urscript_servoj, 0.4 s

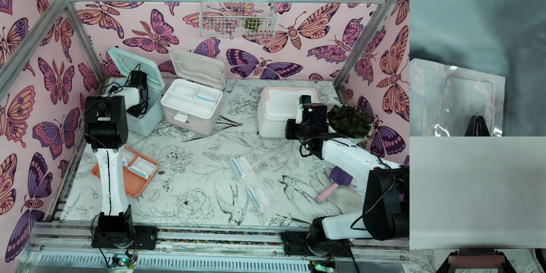R joints 8 80 43 -4 8 6, 385 -268 126, 76 -2 -65, -2 -100 1, 42. L joints 1 131 95 -25 -21 -61, 537 377 24, 44 36 -82, 86 -44 27, 0. Camera -161 37 842, 56 3 -83, 4 -100 -1
servoj([0.1420, 1.3948, 0.7455, -0.0673, 0.1378, 0.1018]) # right
rq_move(143) # right
servoj([0.0168, 2.2862, 1.6536, -0.4369, -0.3609, -1.0590]) # left
rq_move(255) # left

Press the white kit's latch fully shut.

servoj([0.1279, 1.5089, 1.0273, -0.5506, 0.0945, 0.1239]) # right
rq_move(255) # right
servoj([0.0203, 2.2981, 1.6192, -0.3936, -0.2845, -1.0876]) # left
